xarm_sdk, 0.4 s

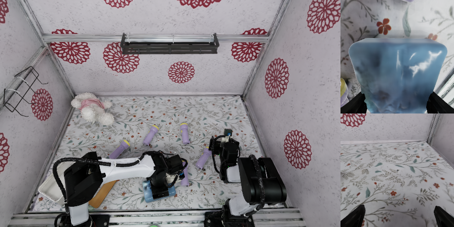R 360 -334 75, 93 -14 -34, -14 -99 1, 94. L 137 -3 36, -1 2 -100, -97 -23 0, 81. Camera -139 -42 887, 64 -2 -77, -3 -100 1
right.set_servo_cartesian([360.1, -333.9, 75.1, 178.2, -70.0, -6.6])
right.set_gripper_position(850)
left.set_servo_cartesian([137.5, -3.3, 36.1, 179.9, 1.0, -76.9])
left.set_gripper_position(734)

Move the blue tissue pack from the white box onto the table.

right.set_servo_cartesian([360.1, -334.0, 75.2, 178.2, -70.0, -6.6])
left.set_servo_cartesian([133.9, -5.5, 37.7, 179.8, 0.7, -76.4])
left.set_gripper_position(614)
